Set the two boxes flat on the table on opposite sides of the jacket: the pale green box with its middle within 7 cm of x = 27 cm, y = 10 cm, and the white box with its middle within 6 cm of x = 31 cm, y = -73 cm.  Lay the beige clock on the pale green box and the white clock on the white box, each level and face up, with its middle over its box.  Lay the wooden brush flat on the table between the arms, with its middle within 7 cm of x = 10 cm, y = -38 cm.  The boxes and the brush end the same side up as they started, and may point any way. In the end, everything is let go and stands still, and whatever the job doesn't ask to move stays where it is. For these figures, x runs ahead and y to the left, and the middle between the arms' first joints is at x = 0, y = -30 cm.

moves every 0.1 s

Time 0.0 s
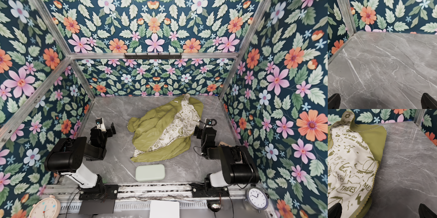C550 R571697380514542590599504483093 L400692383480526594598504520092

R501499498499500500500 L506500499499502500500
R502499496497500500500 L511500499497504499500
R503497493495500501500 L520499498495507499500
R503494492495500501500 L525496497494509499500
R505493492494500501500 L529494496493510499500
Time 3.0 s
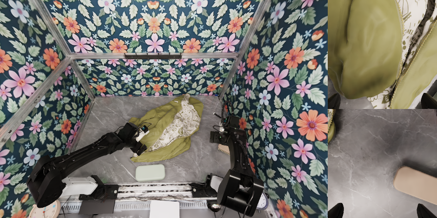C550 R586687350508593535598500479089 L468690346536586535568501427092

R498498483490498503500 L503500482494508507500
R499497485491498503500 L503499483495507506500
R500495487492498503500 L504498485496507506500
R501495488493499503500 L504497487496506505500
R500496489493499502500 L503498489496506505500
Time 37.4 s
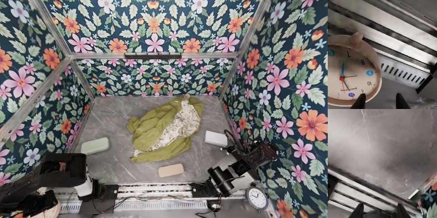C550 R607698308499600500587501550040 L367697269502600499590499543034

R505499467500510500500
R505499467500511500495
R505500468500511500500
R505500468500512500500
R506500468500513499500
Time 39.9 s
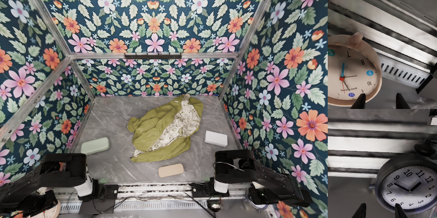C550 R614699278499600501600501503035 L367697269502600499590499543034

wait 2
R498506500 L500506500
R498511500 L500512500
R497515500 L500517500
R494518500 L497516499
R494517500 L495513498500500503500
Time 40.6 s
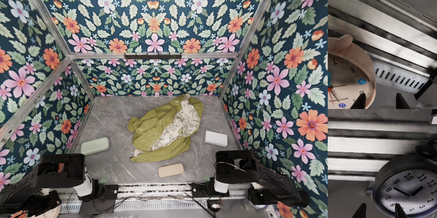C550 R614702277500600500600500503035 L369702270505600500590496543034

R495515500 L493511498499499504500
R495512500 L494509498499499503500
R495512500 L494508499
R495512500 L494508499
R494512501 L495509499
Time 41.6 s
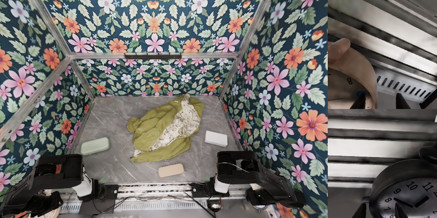C550 R615706277501600500600499503035 L369707269504600500590497543034

R493506501 L496502499
R493506501 L497502499
R493505501 L497502499
R493507501500500503464 L497503500500500502467
R493509501500500503464 L497504500500500502467
R493509501500500503485 L500503501501500500486
R494509501500500502489 L503503502
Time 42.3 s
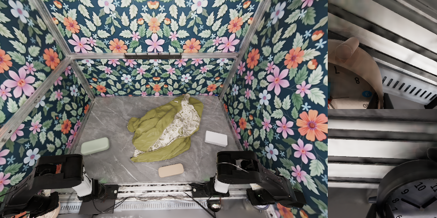C550 R614706277500600500600500503011 L367707269501600499590500544005

R493509501500500502489 L503503502
R493509501500500503489 L503503502
R495504501 L504497502
R497500501500500503490 L505492503
R498490500 L507479503
R499481499 L509465503
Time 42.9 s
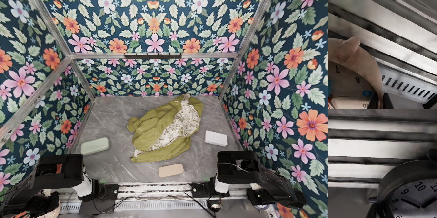C550 R614706277499600500600501503011 L368705269502600499590499544005

R497469499 L509453502
R497460499 L507446501
R497467499 L506459501
R496478499 L507475503
R495488499 L507487504
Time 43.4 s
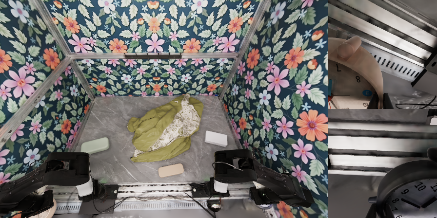C550 R613698278498600501600502503011 L370693269502600499590498544005

R498492499 L503490503
R501492498 L500490501
R502492498 L498490501
R503492497 L497491501500501503496
R503493497 L497492500
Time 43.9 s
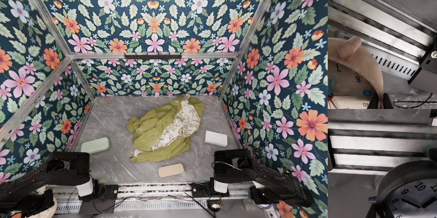C550 R613696277498600501600502503011 L370692269503600500590498544005

R502496498 L499496500
hold
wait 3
R499500508 L500500508
R498500516 L502500516
R495500527 L503500527
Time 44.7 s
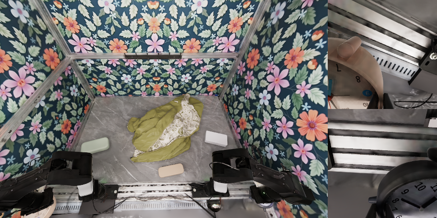C550 R613695279500600499600500505011 L369690272500600499591500542005

R492501535 L506501534
R488504537501504502490 L509504536500497498496
R485506536502506503490 L511506536500495497496
R485507534501507503490 L511506534500494496496
R485506533501507503490 L511506533500493497496
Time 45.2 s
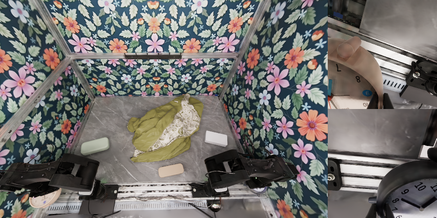C550 R611694294501600499600499509011 L370689287499600500593501538005

R486506533501507502490 L512506532500493497496
R486506532501508502490 L512506531500493498496
R485506531501508502490 L513506530499493498496
R485506531501508502490 L513506530499493498496
R484506531501508502490 L514506530499493498496
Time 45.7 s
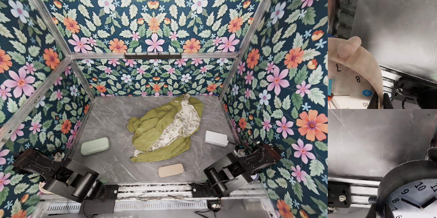C550 R606694307501600499600499509011 L374689301500600501593500537005

R485505532501508502490 L514506529498492498496
R485505533501508502490 L515505529498492499496
R486505534500508502490 L514505530498493499496
R487504536501507502490 L514504531498493500496
R489502539501507501490 L513503532499493500496
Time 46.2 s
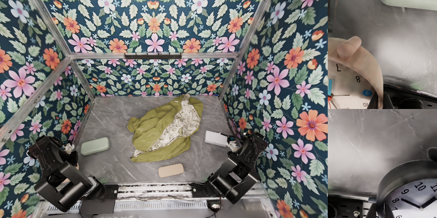C550 R599695320499600498600501509011 L381690314503600499593498537005

R488501542502508500490 L512502536499493501496
R487502545502508500490 L512501538500492502496
R486503546502508500490 L512502539500493502496
R486503546502508500490 L513502539500493503496
R489503538502507499490 L509502531500493503496
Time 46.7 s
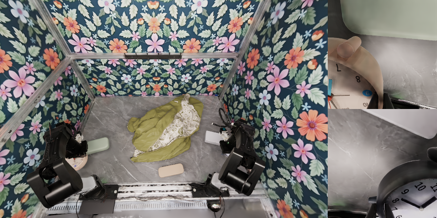C550 R592695335499600497600501509011 L388690328503600499593497538005

R489502538502507499490 L509502531500493503496
R488502540502507500490 L510502533500493503496
R487503543501506500490 L511502536500494503496
R485505543501505500490 L514503539500495503496
R485506541501505500490 L514504539500495503496
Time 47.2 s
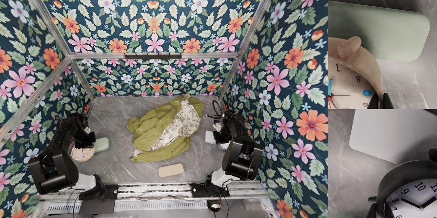C550 R587695350500600497600501507011 L395690342503600499592497540005

R486506538501505500490 L514505537499495503496
R490505530501505500490 L509505529499495503496
R493509524501505500490 L506509522500495503496
R494513519501505500490 L504513517500496503496
R494515517501504500490 L503514515499497503496
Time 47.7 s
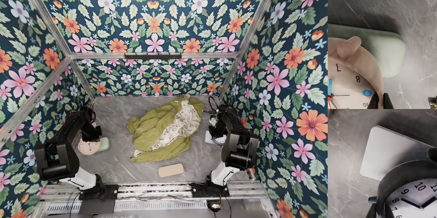C550 R583697359500600497600501505011 L399692351503600499591497542005

R494514516501503500490 L503514515499498503496
R496512516 L502512514500498503496
R497510515 L501510512501498503496
R498508512 L500507509501499503496
R498509509 L499509506
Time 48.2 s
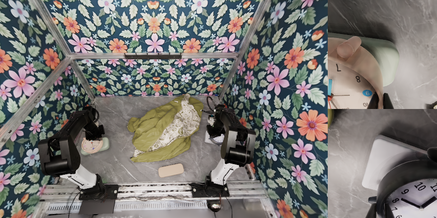C550 R582700362500600497600500504011 L401695355503600500590497543005

R498511507 L498511504
R498513506 L498514503499499503496
R498513505 L499514501498499502496
R498513502 L499514499497499502496
R497512501499501500517 L499513497497499502518
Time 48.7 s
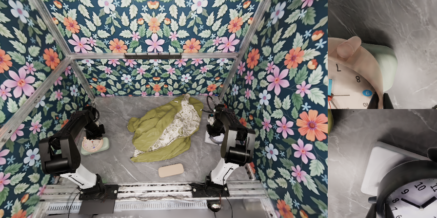C550 R582700364500600500600500504012 L400696357503600502590497543006

R497512500499501500517 L499512496497499502518
R497511499498501500514 L500511495497499502514
R497511498 L500511495496499502500
R497511497 L499509495497499502500
R498509497 L499507497498500502500
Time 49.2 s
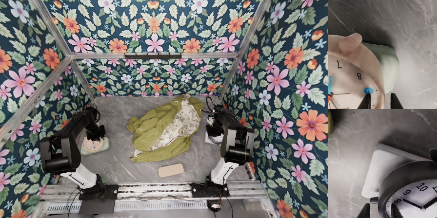C550 R581702365500600499600500503026 L401698356502600500590498543021

R499505498 L499504498
R500505498 L499503498
R500505498 L499503497
R500505498 L499503497
R500505498 L499503497
R499505498 L499503497
R500505498 L499503497
R500505498 L500503497
R500501498 L500499497
R500496498 L501494498
R501486498 L500482498
R501475499 L500470499
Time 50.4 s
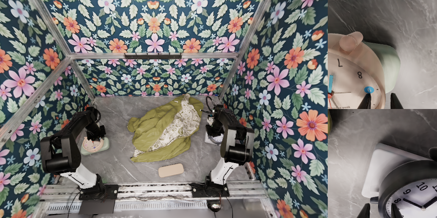C550 R581701364500600499600500503026 L401697356501600499590499543021

R499462495500500500519 L500459494499500500524
R498453490501500500519 L501454488500500500524
R495455480501500500534 L503458477500500500537
R495456474501500500524 L505461472500500500524
R494460473502500500536 L505465471500500500537
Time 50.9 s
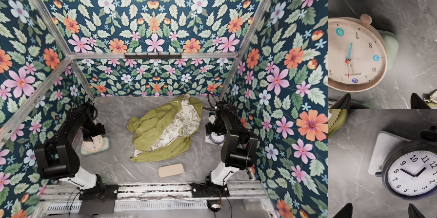C550 R580690360500600498600500503073 L401685351501600499590500544073

R494465472501500500524 L505469472500500499525
R495475479501499500513 L503477480500500499514
R497483486 L503484488
R498489491 L502489493
R499492494 L501490496
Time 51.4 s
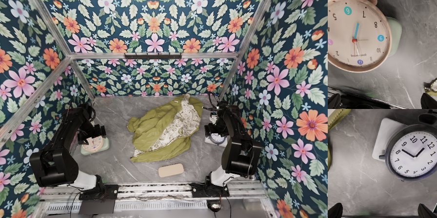C550 R579685356500600499600500503091 L402681346501600498590500544092

R499492495 L501490497
R499492495 L501490498
R499492496 L501491499
R499493497 L501492500
R500495499 L501495501
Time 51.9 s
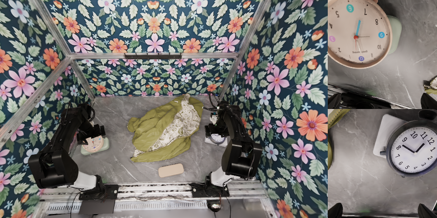C550 R579683354501600499600500503091 L402679345501600498590500544092

R500498501 L500498501
R500499502
R500499502
R500499502
R500499502
R500499502
R500499502
R500499502
R500499502
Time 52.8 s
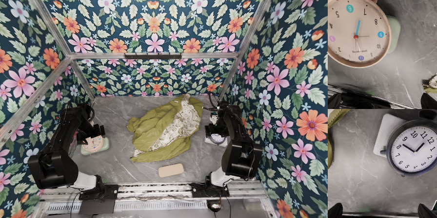C550 R579683354501600499600499503091 L402678345501600499590499543092

hold
hold
hold
hold
hold
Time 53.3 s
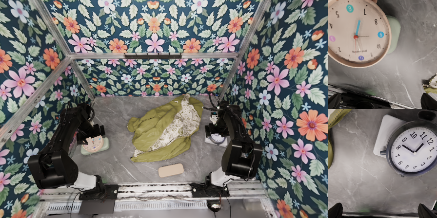C550 R579682354501600499600499503091 L402678345501600499590499543092

hold
hold
hold
hold
hold
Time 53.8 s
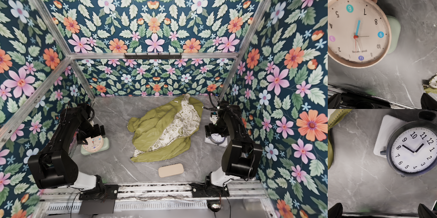C550 R579682354500600499600500503091 L402678345501600499590499543092

hold
hold
hold
hold
hold
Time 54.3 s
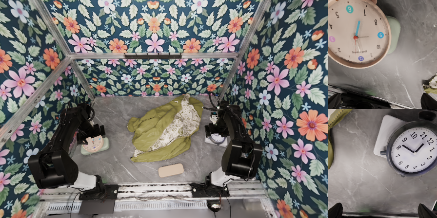C550 R579682354500600499600500503091 L402678345501600499590499543092

done
